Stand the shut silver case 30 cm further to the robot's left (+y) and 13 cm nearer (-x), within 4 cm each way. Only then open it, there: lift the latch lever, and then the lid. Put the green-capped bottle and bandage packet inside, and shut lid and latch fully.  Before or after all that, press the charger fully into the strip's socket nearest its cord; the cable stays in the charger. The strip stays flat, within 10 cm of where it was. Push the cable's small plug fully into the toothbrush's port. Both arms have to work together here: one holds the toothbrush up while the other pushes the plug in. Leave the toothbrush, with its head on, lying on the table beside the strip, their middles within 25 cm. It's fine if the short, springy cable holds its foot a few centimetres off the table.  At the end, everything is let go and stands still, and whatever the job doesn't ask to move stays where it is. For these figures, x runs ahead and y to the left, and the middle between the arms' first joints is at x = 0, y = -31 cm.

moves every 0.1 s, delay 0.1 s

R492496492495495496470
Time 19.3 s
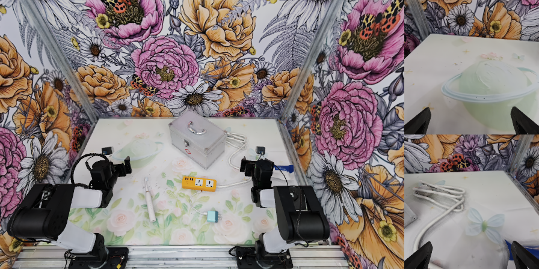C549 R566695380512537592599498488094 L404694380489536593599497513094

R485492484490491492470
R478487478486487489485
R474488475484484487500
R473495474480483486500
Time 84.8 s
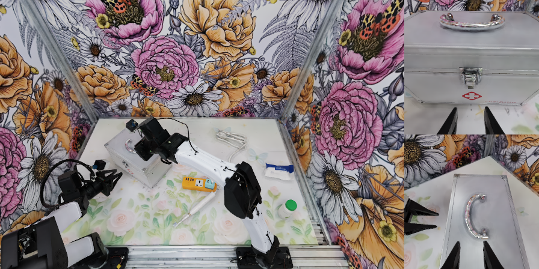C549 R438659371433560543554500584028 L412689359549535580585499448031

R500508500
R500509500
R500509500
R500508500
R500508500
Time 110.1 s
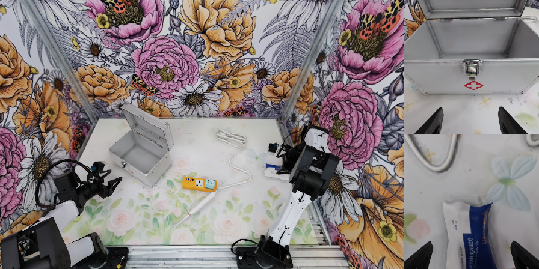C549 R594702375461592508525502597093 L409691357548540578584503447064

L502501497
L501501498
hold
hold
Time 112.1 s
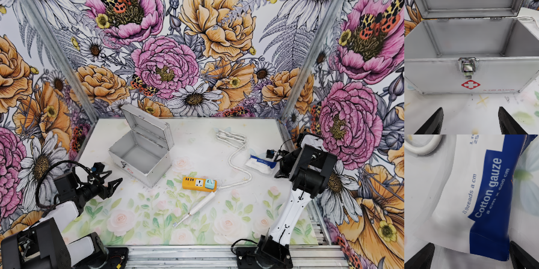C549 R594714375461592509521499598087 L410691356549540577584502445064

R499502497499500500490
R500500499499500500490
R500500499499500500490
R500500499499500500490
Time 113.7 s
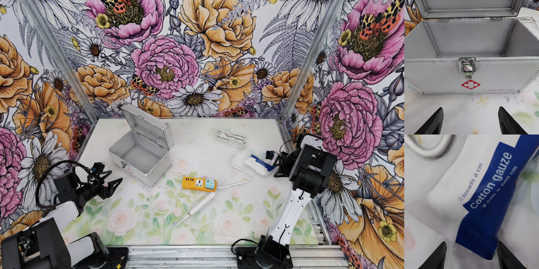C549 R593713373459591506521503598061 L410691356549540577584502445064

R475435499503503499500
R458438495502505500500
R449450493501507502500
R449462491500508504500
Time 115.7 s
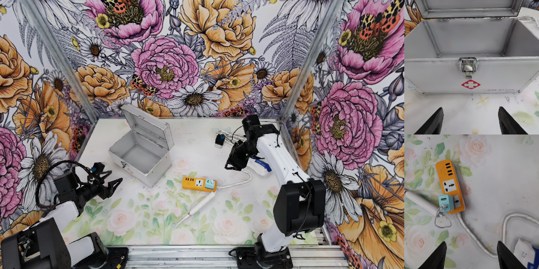C549 R529675361457589514541505591061 L410691356549540577584502446064

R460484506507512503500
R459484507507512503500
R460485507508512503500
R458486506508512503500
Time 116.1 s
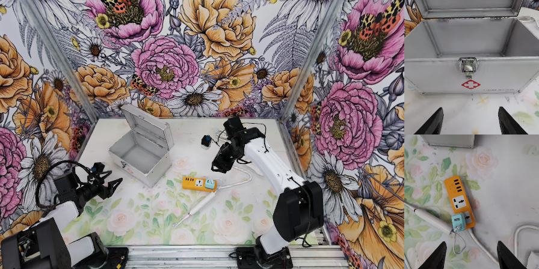C549 R515675358458589516546505589061 L410691356549540577584502446064

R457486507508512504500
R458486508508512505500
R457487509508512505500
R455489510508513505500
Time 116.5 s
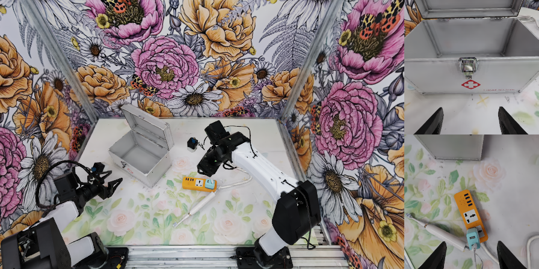C549 R504674355459589519550504587061 L410691356549540577584502446064

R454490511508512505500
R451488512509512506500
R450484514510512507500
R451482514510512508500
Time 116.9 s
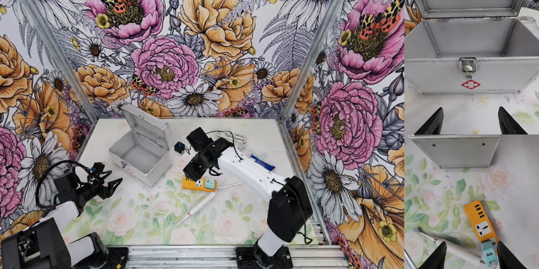C549 R490677352462590522556503583061 L410691356549540577584502446064

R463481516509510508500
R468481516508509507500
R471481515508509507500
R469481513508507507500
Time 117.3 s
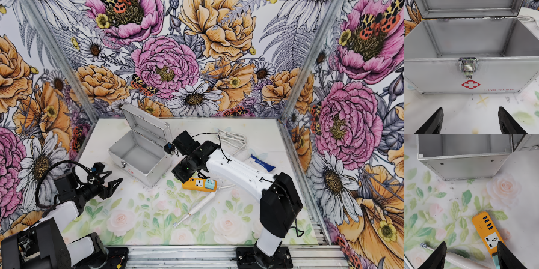C549 R482678352463589525560502580061 L410691356549540577584502446064

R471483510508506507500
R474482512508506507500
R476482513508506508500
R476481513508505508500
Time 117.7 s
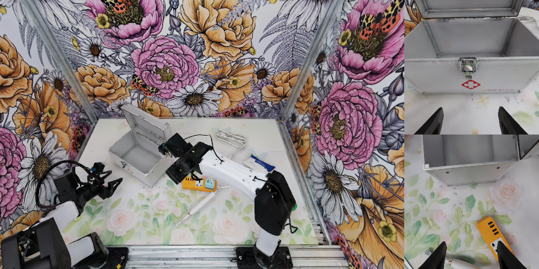C549 R476678351464589528563501578061 L410691356549540577584502446064

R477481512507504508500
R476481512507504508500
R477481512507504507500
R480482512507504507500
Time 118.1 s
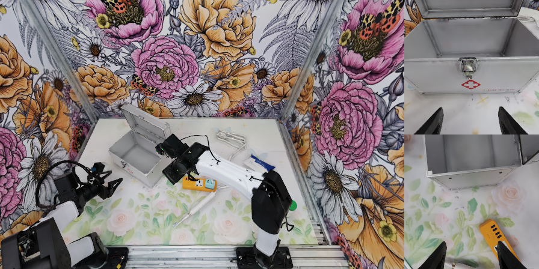C549 R473678351464589529564501577061 L410691356549540577584502446064

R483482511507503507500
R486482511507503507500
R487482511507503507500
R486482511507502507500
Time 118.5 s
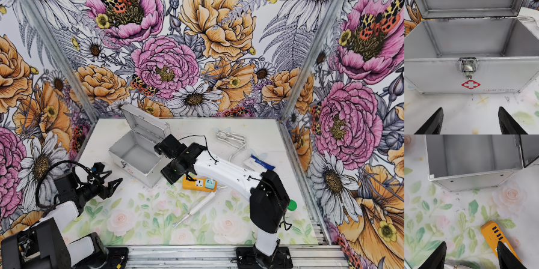C549 R472678351464589529565501576061 L410691356549540577584502446064

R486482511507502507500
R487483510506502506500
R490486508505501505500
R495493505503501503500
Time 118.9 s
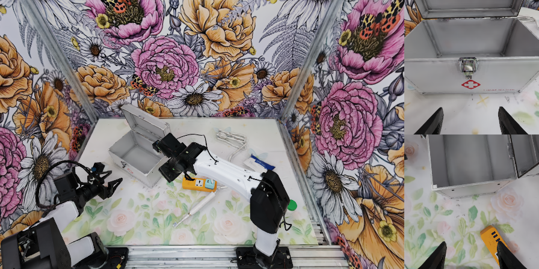C549 R470675353461586534566500575061 L410691356549540577584502446064

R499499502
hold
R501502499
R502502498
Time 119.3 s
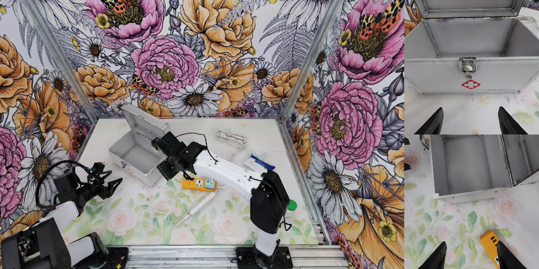C549 R468673355459584536566500575061 L410691356549540577584502446064

R502502498
R502502498
R502502498
R501502498
R501502498
R502502498
R516502503499500499534
R530501508499500499534
R541496511499499500518
R532488511
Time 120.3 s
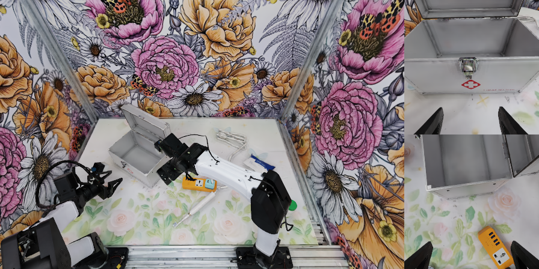C549 R473676355463586535567499574094 L410691356549540577584502446064

R530486508502497502500
R530489506501496501500
R538494507500495501500
R529493507500496501500
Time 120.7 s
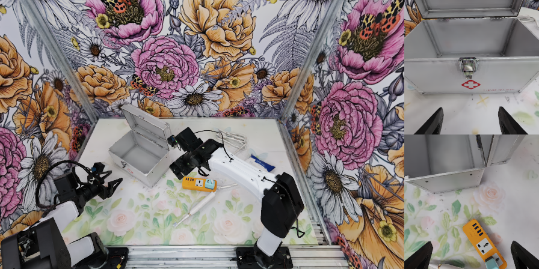C549 R485674359463586536569499573094 L410691356549540577584502446064

R530493506500496501500
R530493505500495501500
R537494505499495501500
R530494504499496501500
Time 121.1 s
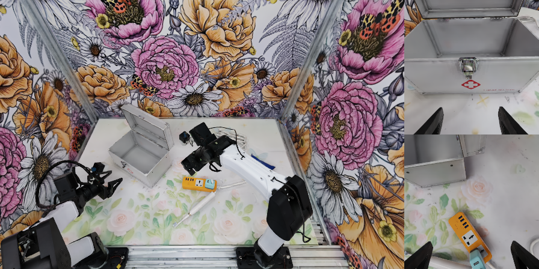C549 R496674363464586536569499572094 L410691356549540577584502446064

R528495503499495501500
R529498502499494501500
R537500504499494501500
R529499503500495501500
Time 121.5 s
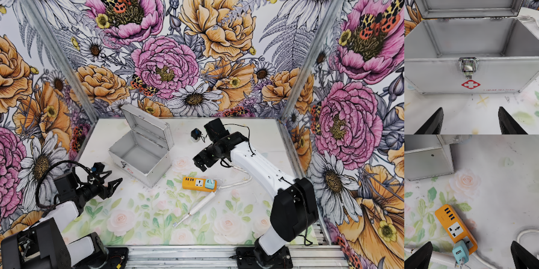C549 R507674367464586535569499572094 L410691356549540577584502446064

R527499502500494502500
R527501502500493502500
R534504504499494502500
R526501503500495502500
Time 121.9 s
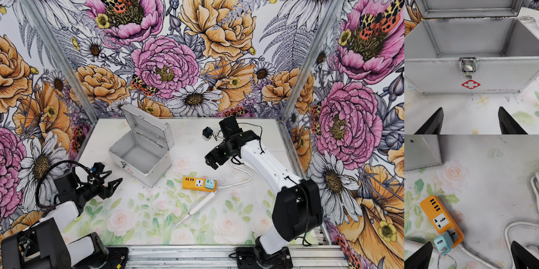C549 R518676370465587535569499572094 L410691356549540577584502446064

R523504502500494502500
R524508502500493502500
R532512505499494502500
R525509505499495502500
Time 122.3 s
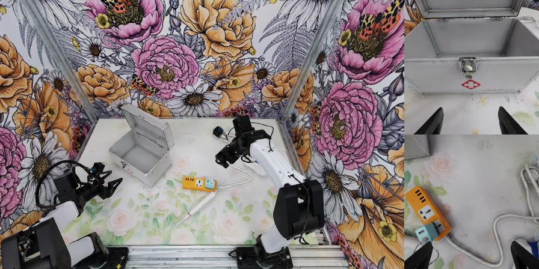C549 R529678373465587535569499572094 L410691356549540577584502446064

R522513505499494502500
R522518505498494502500
R528522507498494502500
R522517506499496502500
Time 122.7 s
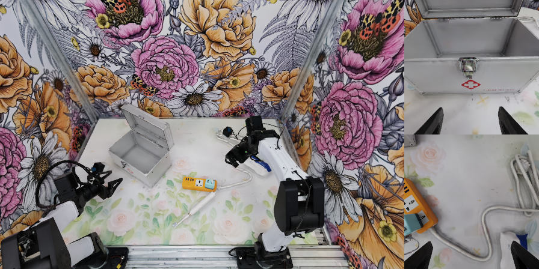C549 R539681375465587534569499572094 L410691356549540577584502446064

R520517506500495503500
R522517507500494503500
R528522510500495503500
R522518507499496503500
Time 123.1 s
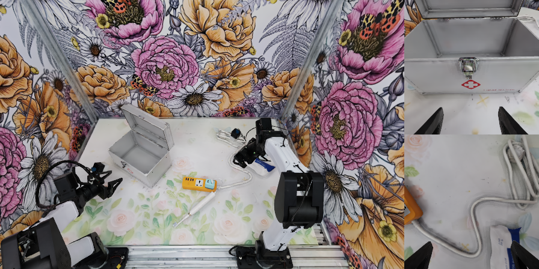C549 R549687377466588533569499573094 L410691356549540577584502446064

R520516508500495503500
R522515509501494503500
R526517511501495503500
R522512511502496503500
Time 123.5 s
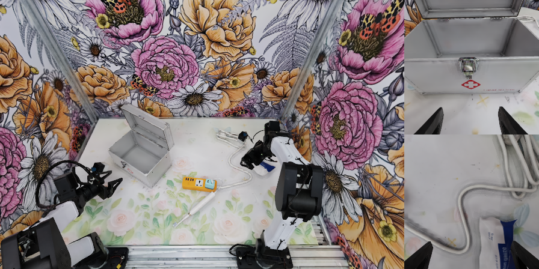C549 R558695379466589530568501573094 L410691356549540577584502446064

R517506512503496503500
R514502512504495503500
R512503512503496504500
R512504509502496504500
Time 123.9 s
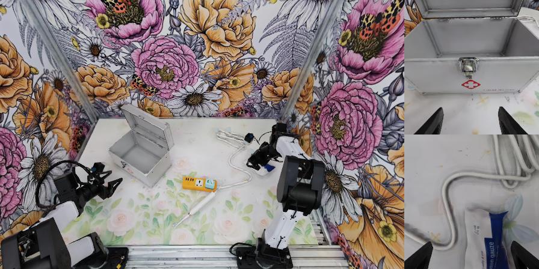C549 R565699381467589530568500573094 L410691356549540577584502446064

R510504507502497504500
R506502507502497504500
R504500506502497504500
R504500507502497504500
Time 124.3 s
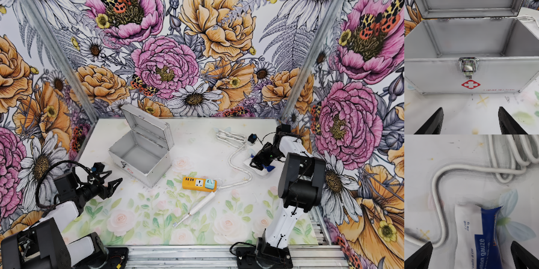C549 R569701382466589530568500574094 L410691356549540577584502446064

R505500507502497504500
R506501506501498504500
R503500505501498504500
R500499504501498504500
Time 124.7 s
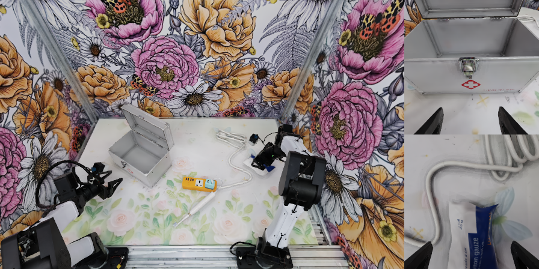C549 R571703383466589531567500574094 L410691356549540577584502446064

R498497503501498504500
R498497503501498504500
R498497503501498504500
R498497503501498504500
R498498502501498503500
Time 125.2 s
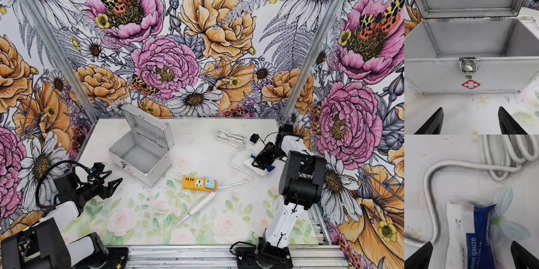C549 R572702384466589531567500574094 L410691356549540577584502446064

R498499500500499503500
R498500499
hold
hold
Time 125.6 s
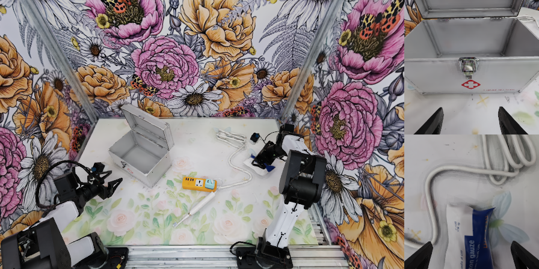C549 R571702385463587532566500575094 L410691356549540577584502446064

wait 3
R501510500500502499500
R502519500500504499500
R502525499499504500500
R502528498498504500500
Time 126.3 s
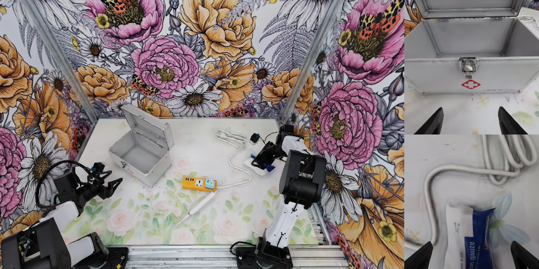C549 R571704385463587532566501575094 L410691356549540577584502446064

R502525499499503499500
R502523499500503499500
R502522499
R502523499
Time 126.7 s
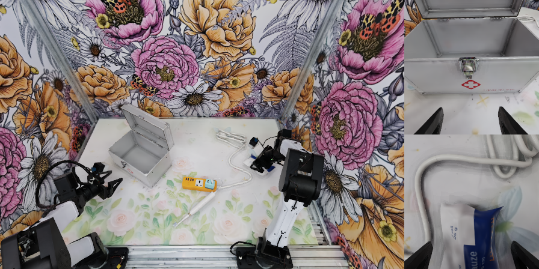C549 R571710385463587532567502574094 L410691356549540577584502446064

R502518499
R502512498
R502507498
R501506497
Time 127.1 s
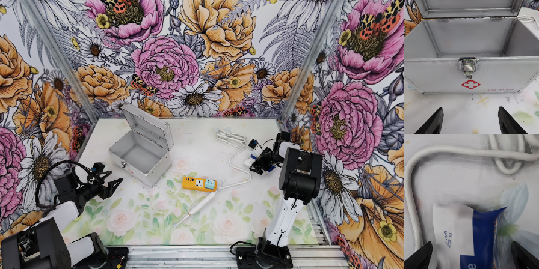C549 R571714385463587533567501574094 L410691356549540577584502446064

R501506496498502499494
R500506496498502499494
R501505496498502499488
R501504497499501499488
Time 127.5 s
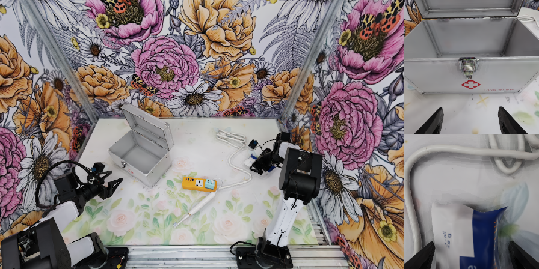C549 R571714385463587533568501574088 L410691356549540577584502446064

R502503498499501499488
R501502498499501499488
R501501498499500499488
R501501498499500499494
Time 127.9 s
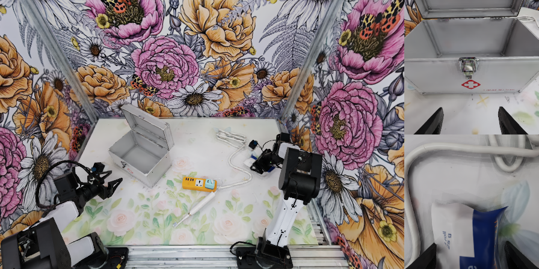C549 R572715385463587533569501573078 L410691356549540577584502446064

R501501498499500499494
R500500498499500499494
R500500499499500500504
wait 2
R499488500
R498476500
R497465500
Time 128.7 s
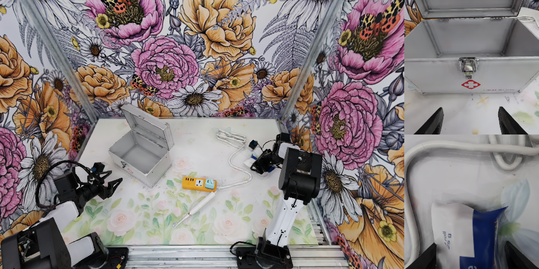C549 R572715384464588532569502573079 L410691356549540577584502446064

R497454502
R496446505504500500500
R494442507506500500500
R493456506505499501500
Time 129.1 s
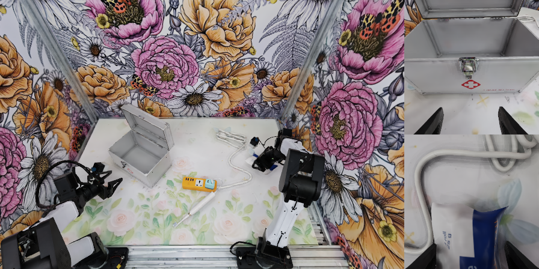C549 R572707383466589530570503572079 L410691356549540577584502446064

R493470505504499502500
R494481504503499502500
R495484505504499502500
R495484508505499501500
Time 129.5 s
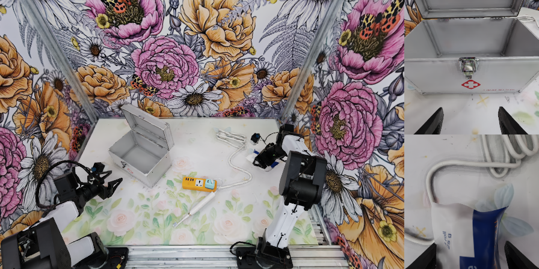C549 R572702383466589529570503571079 L410691356549540577584502446064

R496483509506499501500
R496484509506499501500
R497486507505499501500
R497490505504499502500
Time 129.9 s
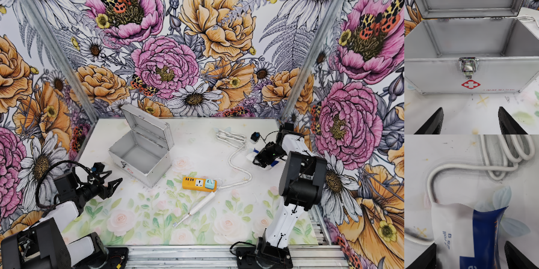C549 R572700384466589531570502572079 L410691356549540577584502446064

R497495503
R497499500
R498500500
hold
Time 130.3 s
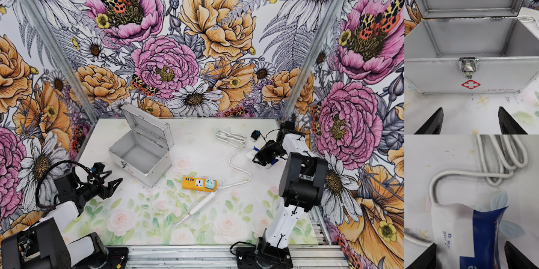C549 R571698385465588533569501572079 L410691356549540577584502446064

hold
hold
hold
R486487495
R472473490
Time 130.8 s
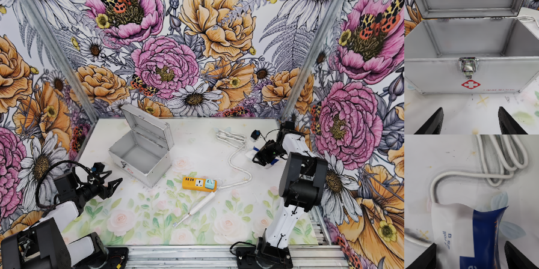C549 R570697385464587533569501572079 L410691356549540577584502446064

R460460486
R457456483
R460461482497502499500
R463466483496504498500
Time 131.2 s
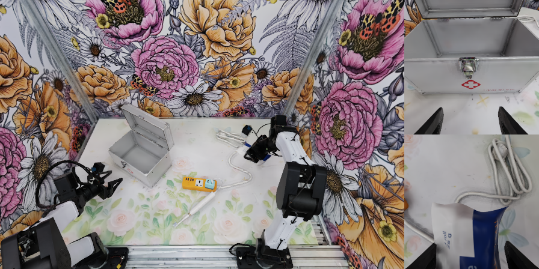C549 R556684381461586534566500575079 L410691356549540577584502446064

R466474484496504498500
R469479485496505497500
R474484487496505497500
R474488489497506497500
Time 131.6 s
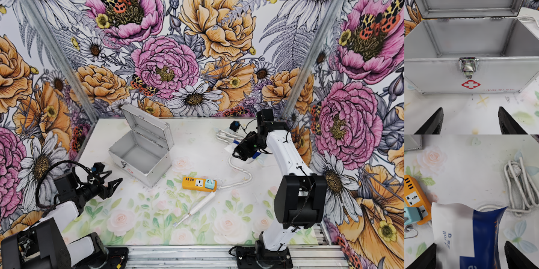C549 R541673376460586532564501577079 L410691356549540577584502446064

R472490490499505497500
R472492490499505497500
R471495491500505498500
R470499492500506498500
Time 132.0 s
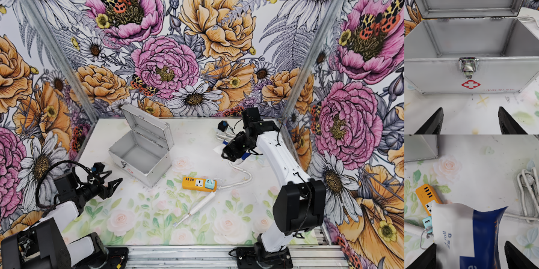C549 R529669372460586530564503577079 L410691356549540577584502446064

R471501494501506498500
R470504495502506498500
R469507495502506498500
R471508497502506498500
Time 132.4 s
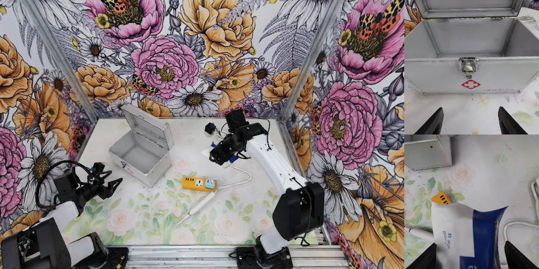C549 R516668367459586529563504578079 L410691356549540577584502446064

R469507498503506498500
R468507499504507498500
R469508499504507498500
R468509499503507498500
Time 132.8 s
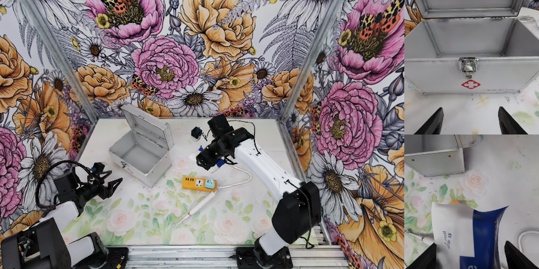C549 R505668363458586529563504578079 L410691356549540577584502446064

R467510501503507498500
R467511503503506498500
R464511504503506499500
R464507506504507499500
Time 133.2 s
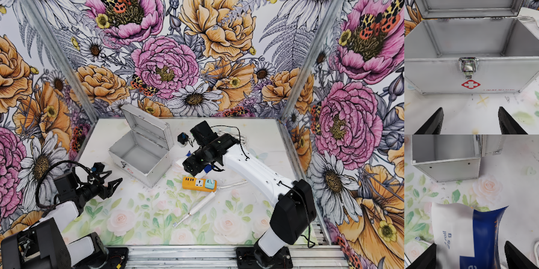C549 R491670356459586529562503578079 L410691356549540577584502446064

R464504507505507500500
R475502511505506500500
R479503512505506500500
R482504512505506500500
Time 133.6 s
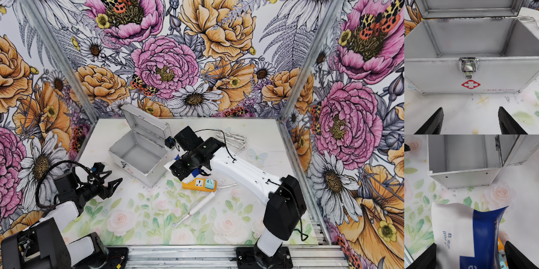C549 R481671353458586529562504578078 L410691356549540577584502446064

R480504511505505499500
R481505509505505499500
R485504511505505499500
R488504512505505499500
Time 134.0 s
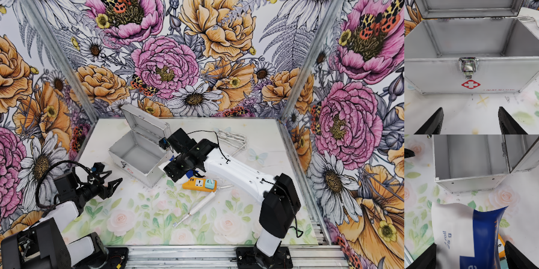C549 R476671352458586530563504578078 L410691356549540577584502446064

R489504513505505500500
R488504513505504500500
R488505512504504499500
R488505512504504499500
